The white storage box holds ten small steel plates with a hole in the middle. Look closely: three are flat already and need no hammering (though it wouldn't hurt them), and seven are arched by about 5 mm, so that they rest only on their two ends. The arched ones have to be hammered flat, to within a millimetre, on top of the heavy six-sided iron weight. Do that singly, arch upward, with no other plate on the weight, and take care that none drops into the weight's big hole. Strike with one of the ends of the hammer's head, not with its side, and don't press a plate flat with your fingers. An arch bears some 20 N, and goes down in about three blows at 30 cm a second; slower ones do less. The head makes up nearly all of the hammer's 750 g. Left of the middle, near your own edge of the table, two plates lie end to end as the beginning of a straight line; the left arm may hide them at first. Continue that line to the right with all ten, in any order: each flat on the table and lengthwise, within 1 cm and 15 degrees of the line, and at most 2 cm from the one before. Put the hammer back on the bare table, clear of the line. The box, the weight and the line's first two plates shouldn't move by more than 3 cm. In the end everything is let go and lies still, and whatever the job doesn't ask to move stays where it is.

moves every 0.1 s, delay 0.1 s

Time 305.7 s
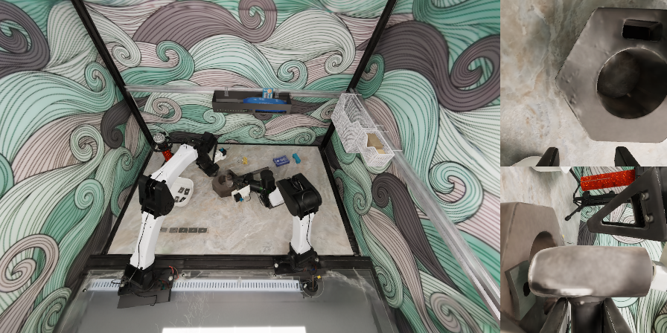C551 R487691381411517542489402518020 L461696390515598516572500431041

R503531509501505508490
R503542507500505511490
R503506505504504506490
R506492503499505496490
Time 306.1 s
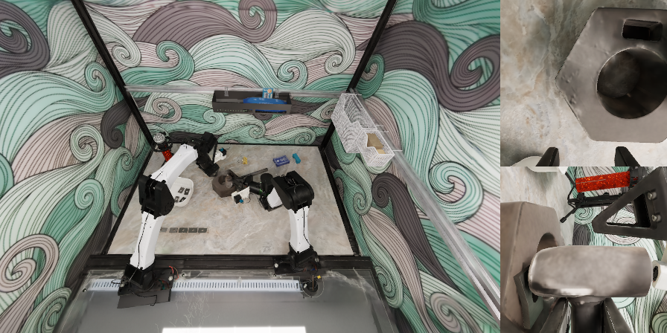C551 R486697382409506541499401512020 L461696390515598516572500431041

R507479504496506489490
R507466504498506486490
R506483505501506494490
R504506507502505502490
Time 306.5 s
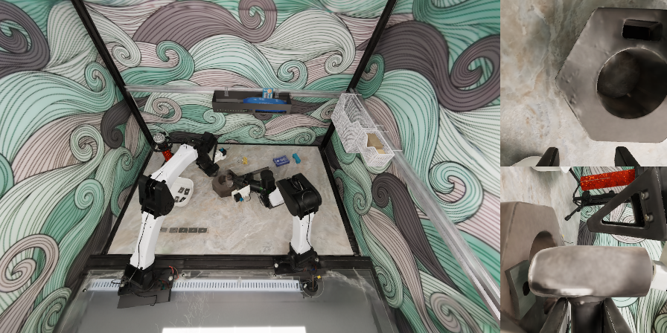C551 R487692381411517542490402518020 L461696390515598516572500431041

R502531509502505508490
R502541507501504511490
R503509505504504507490
R506499503498505498490
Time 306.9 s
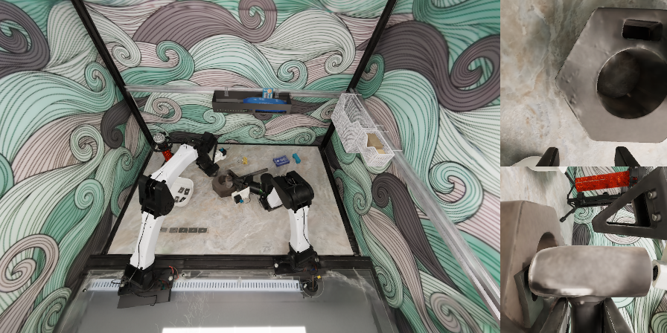C551 R486697382409505541499401511020 L461696390515598516572500431041

R506493504494506492490
R506494504495506493490
R506489504499506494490
R505484505502505495490
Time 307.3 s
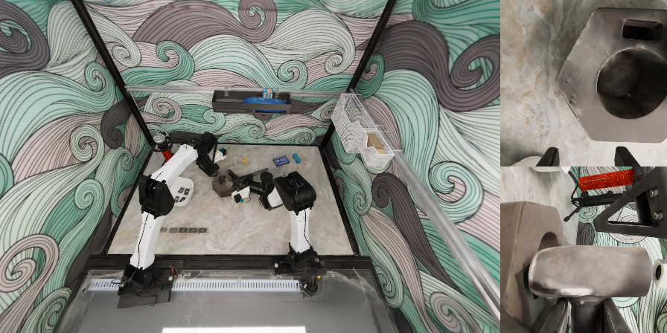C551 R487697382410514541493402519020 L461696390515598516572500431041

R505480505504505495490
R504478505505505496490
R503475506507504497490
R503473507507504498490
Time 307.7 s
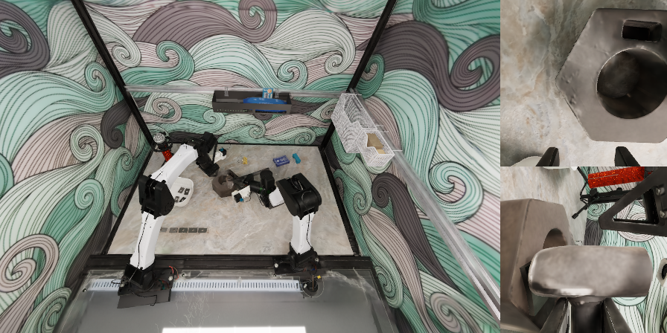C551 R488697381412521542488403522020 L461696390515597516572500431041

R502471508508504499490
R501468508509503499490
R501469509510503500490
R500469510510503501490
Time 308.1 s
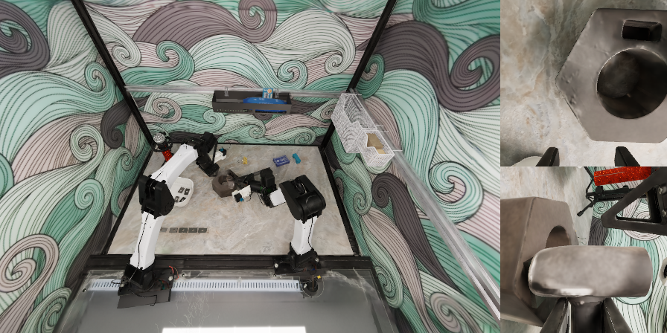C551 R489696380413525542484404524020 L461696390515597516572500431041

R499470511510503502490
R499470511510503503490
R498468511511502503490
R498467511512502504490
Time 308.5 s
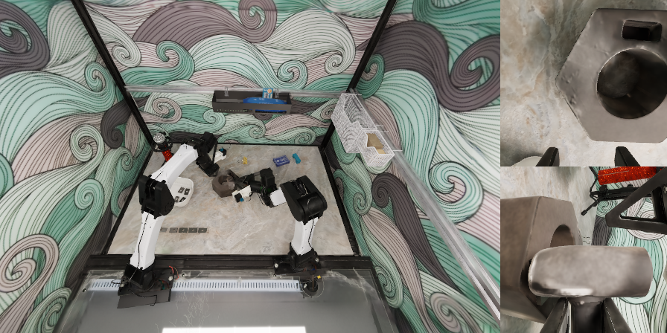C551 R489697381413527542483405525020 L461696390515597516572500431041

R498469510511502504490
R499477507509501503490
R499487504506501502490
R500495502
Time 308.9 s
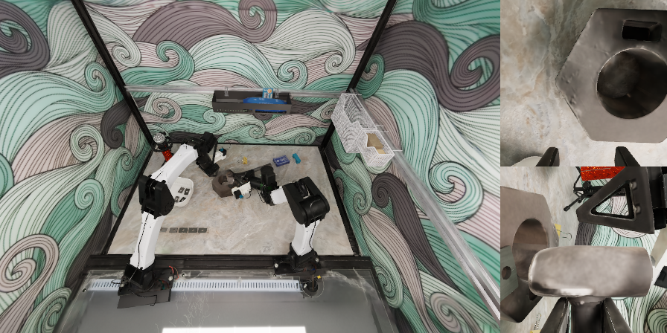C551 R488689383413520545486402517020 L461696390515597516572500431041

hold
hold
hold
R500502500
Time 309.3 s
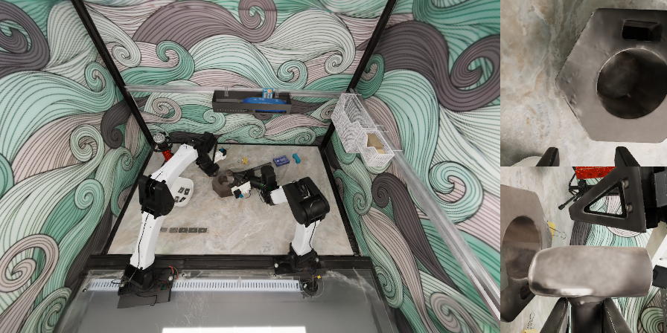C551 R488688383413519546487402515020 L461696390515597516572500431041

R500503500
R500503500
R500503500
R500518500498500503490
R500532500498500507490
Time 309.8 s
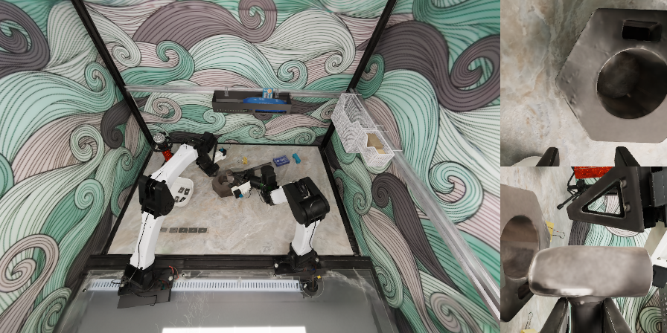C551 R488688384413518546487402514020 L461696390515597516572500431041

R500547499496500511490
R502558495493499512490
R503526491494499505490
R503493491496499498490
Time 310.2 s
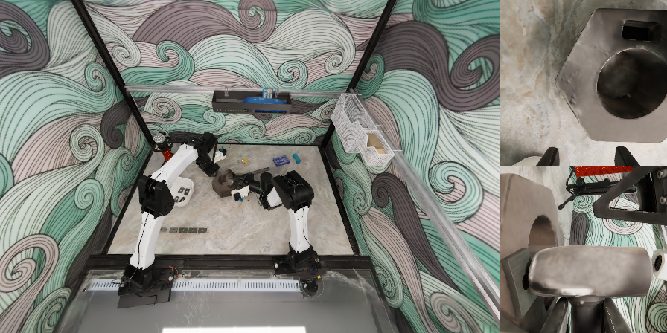C551 R487697385412507547498401510020 L461696390515597516572500431041

R503480490493499490490
R504468492495500487490
R504494494495500493490
R503531497493500499490
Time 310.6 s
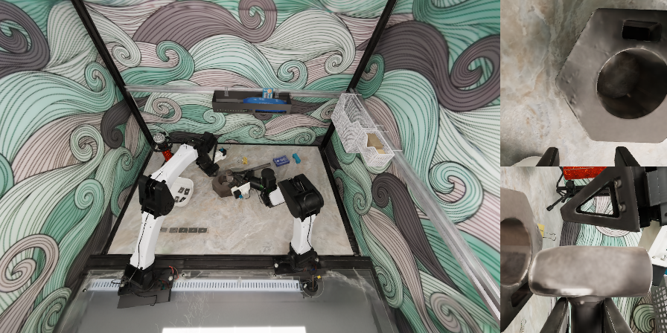C551 R488683384412509547493400507020 L461696390515597516572500431041

R501566499488500504490
R502578497486500506490
R503539493490500502490
R504492493496500497490
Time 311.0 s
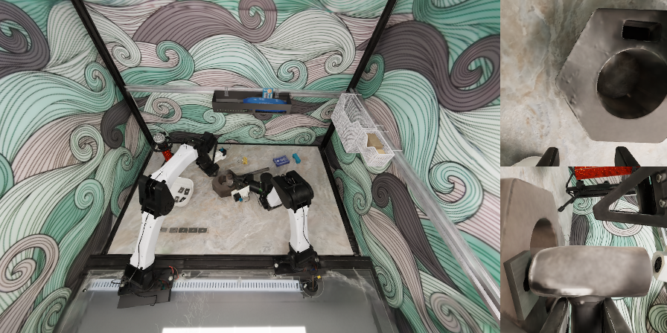C551 R487698385411507546498401510020 L461696390515597516572500431041

R505480493494501490490
R505467494495501487490
R505494495495501493490
R503532497492501499490
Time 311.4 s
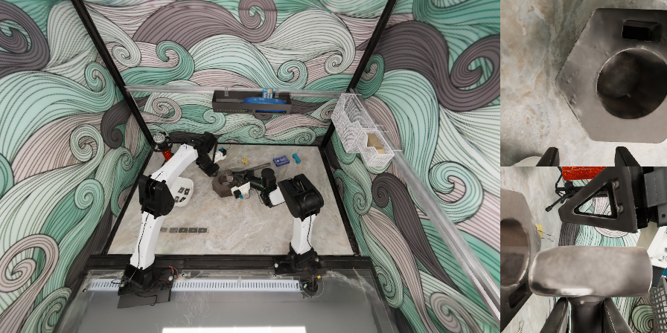C551 R488683384412508546494400506020 L461696390515597516572500431041

R502567499488501503490
R503579497486500506490
R504555494489500506490
R504506493496500502490
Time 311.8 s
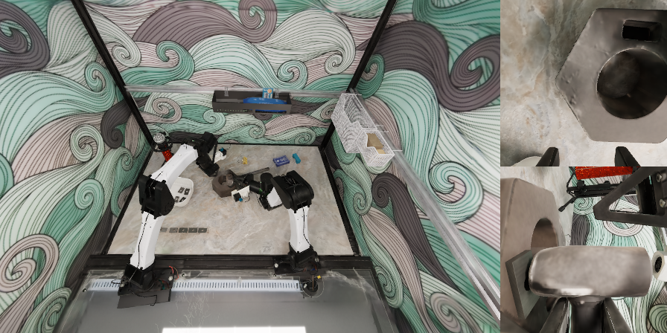C551 R487698385411505546499400510020 L461696390515597516572500431041

R504492493493501493490
R504480493493501488490
R505468494495501486490
R504483495495501488490
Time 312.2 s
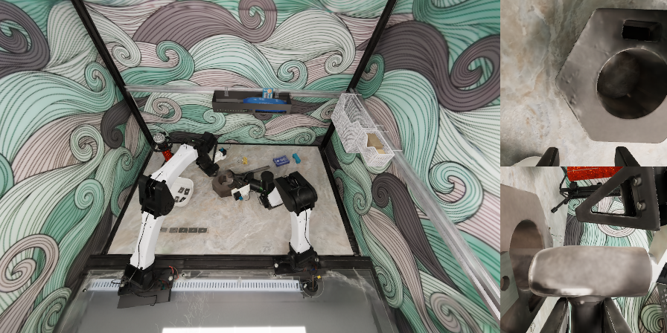C551 R488687384412509546495401509020 L461696390515597516572500431041

R503507498492501490490
R502526499489501492490
R502532499488501493490
R502525499491501495490
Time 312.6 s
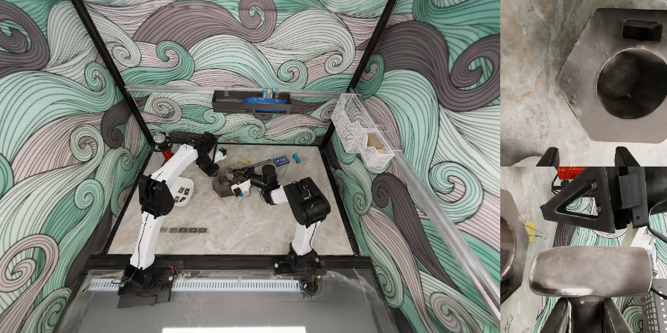C551 R488684384412514546490401509020 L461696390515597516572500431041

R501520499493501496490
R501517499494501497490
R500514499495500498490
R500509498497500499490
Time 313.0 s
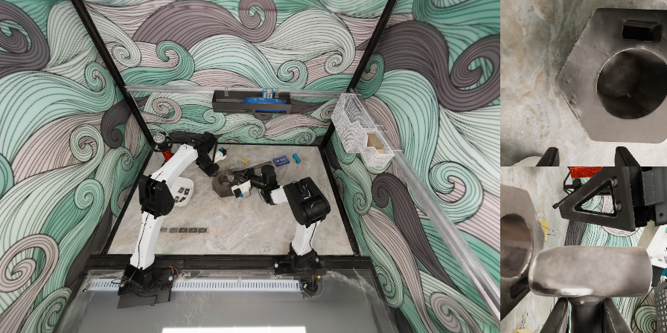C551 R488688384413518547487402515020 L461696390515597516572500431041

R499504498
hold
R499499498
R500499498
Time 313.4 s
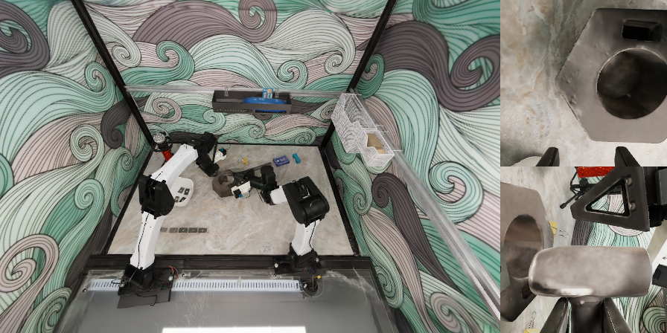C551 R488689384414520546486402516020 L461696390515597516572500431041

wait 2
R513498499
R525497500
R534496500 L513501494500500500492
R541491502 L526502489500500500492
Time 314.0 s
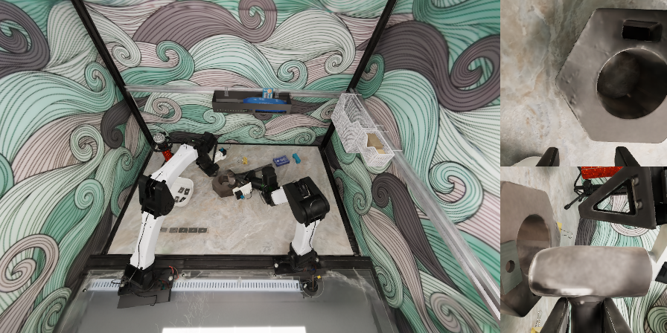C551 R493692383414522546486403519020 L461696390515597516573500431039

R540485500504498500490 L536503484500501500495
R536483496504496500490 L540504482
R521485492503494500490 L525504488
R518491490501494500490 L519505492500498500500
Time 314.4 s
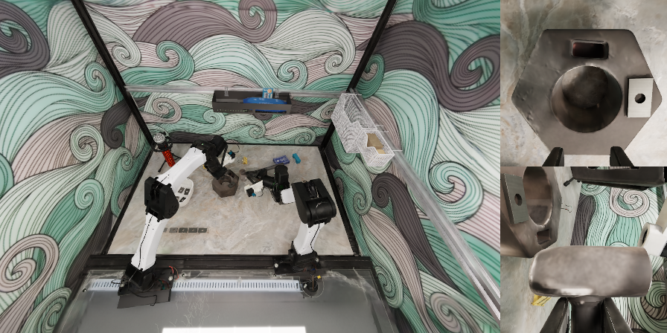C551 R506688387416519551487402515020 L475696384517597516570500428035

R517497489499494500490 L516505494
R519499489498494500490 L516506494
R516498491498496500490 L513505495
R514497491498496500490 L512507496
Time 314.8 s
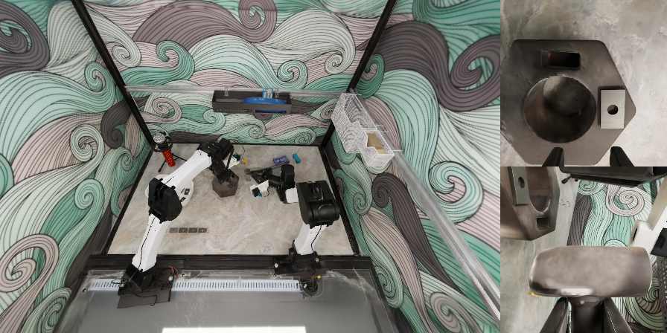C551 R512688386415519549487402514020 L479697381516597516571500429035

R511496490498495500490 L508507498
R511497489498495500490 L506508500502499499500
R511497491497496500490 L504510499
R509498491497496500490 L504509497
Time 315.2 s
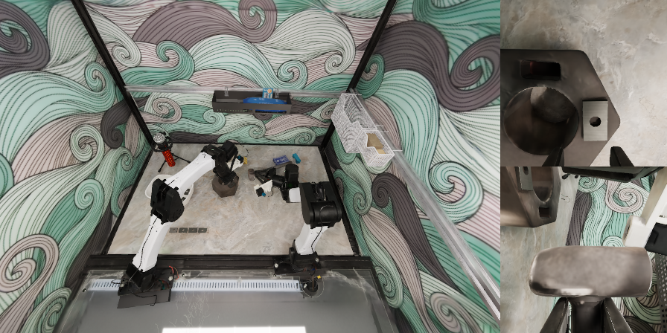C551 R515688386415519549486402513020 L482701380516597515571499430035

R508498491497496500490 L506502499
R508497491497496500490 L506501499
R507496491497496501490 L504501498
R505496492497496501490 L501500498
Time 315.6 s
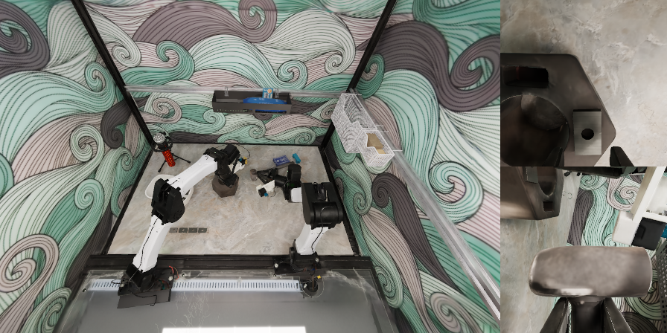C551 R518688386415519549486402514020 L484703380517597516571499430035

R502496491497496501490 L499497499
R500496491497495501490 L498497500
R500496491497495501490 L497497500
R500496492497496501490 L497497499
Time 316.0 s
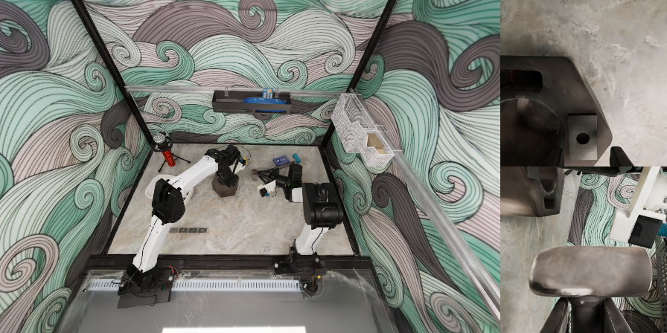C551 R518688386415520549485402514020 L485703380517597516571499430034

R500495492498496501490 L497496499
R500496494498497501490 L498494500
R500498495498497501490 L499491501
R500501498498498501490 L500491501
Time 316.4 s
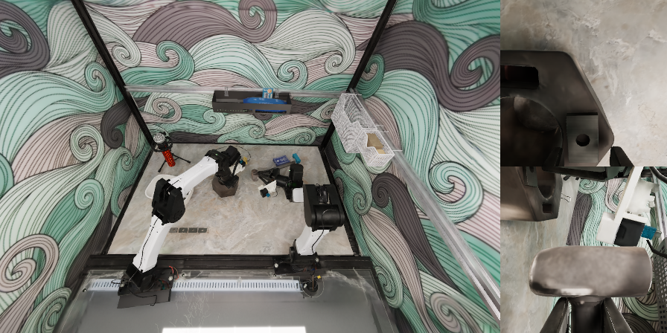C551 R519687384413519546486402514020 L484705379516597515571499430034

L500492501
L500494500
hold
hold
